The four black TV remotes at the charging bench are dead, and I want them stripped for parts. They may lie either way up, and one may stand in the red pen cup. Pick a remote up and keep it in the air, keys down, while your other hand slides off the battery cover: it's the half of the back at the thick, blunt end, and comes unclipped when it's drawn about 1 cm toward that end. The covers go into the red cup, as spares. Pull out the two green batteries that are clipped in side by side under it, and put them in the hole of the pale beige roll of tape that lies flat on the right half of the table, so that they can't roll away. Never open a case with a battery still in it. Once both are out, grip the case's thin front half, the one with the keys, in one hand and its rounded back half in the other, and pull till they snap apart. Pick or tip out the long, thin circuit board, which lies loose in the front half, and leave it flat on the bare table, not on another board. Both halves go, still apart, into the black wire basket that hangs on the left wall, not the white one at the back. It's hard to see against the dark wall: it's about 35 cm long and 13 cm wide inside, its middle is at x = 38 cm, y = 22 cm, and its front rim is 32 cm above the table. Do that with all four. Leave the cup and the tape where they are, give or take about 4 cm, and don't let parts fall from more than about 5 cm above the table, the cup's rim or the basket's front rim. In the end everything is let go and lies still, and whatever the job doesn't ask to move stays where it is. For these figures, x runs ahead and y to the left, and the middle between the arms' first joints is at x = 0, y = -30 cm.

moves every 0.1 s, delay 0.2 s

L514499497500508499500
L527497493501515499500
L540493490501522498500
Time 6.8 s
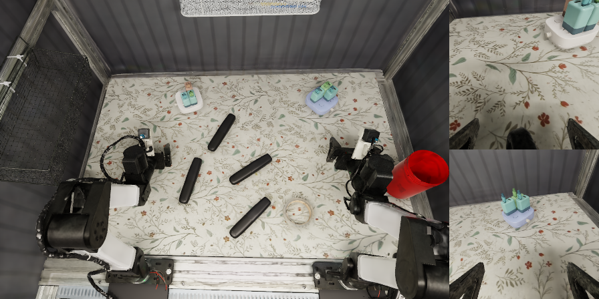C565 R586692344501531595599514494090 L427709353499550587600507497091

L550486491502526498500
L540483496504521498500
L540482495504521498491
L542484493502521498491
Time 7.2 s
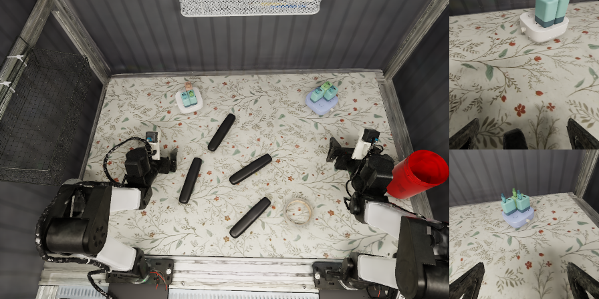C565 R586692344501531595599514494090 L436708349514551585598505481091

L539484493502520499495
L543481493503520498492
L544480494503521498492
L543479496503520498495
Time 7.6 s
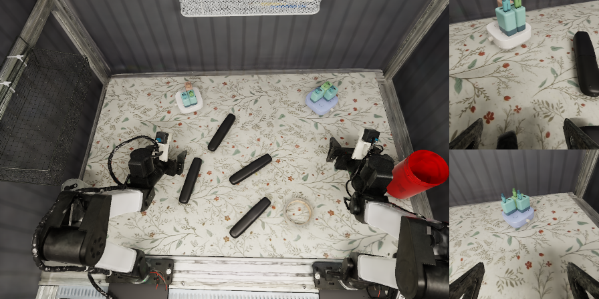C565 R586692344501531595599514494090 L446706347530550581593503464081

L545475496504520498492
L547474495504520497492
L547475493504520497500
L548477490504520497492
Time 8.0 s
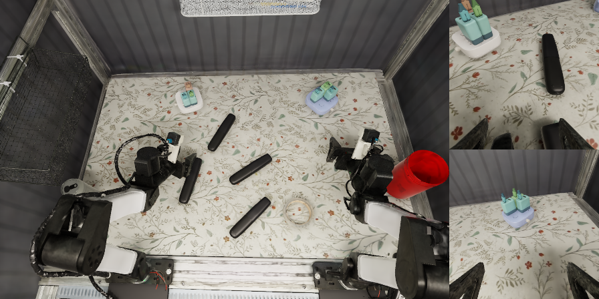C565 R586692344501531595599514494090 L460702344546549574585501447068

L548479488504519497492
L549479486504519497500
L549481485504518497500
L547483484505517497500
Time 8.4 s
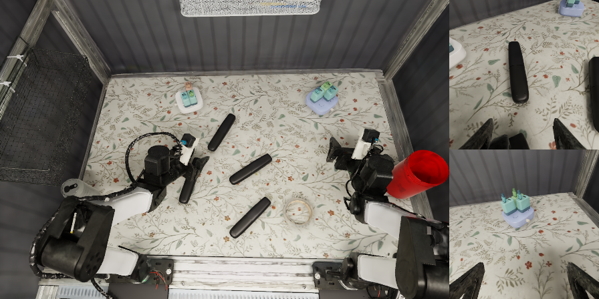C565 R586692344501531595599514494090 L472700339558549566575499434061

L547486483504517497500
L545492482504515497500
L544497483504513497500
L541501484504511496500
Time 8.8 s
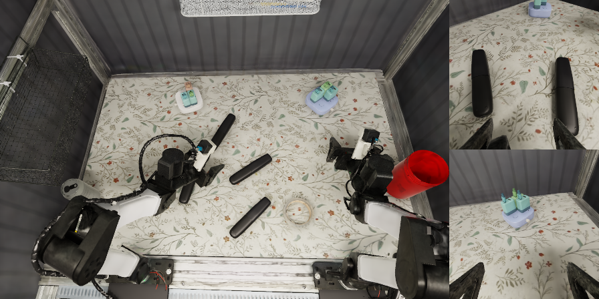C565 R586692344501531595599514494090 L485699332568548556564498423061

L530498491505507496500
L523499498505504496500
L518501502505501496500
L517504502504500497500
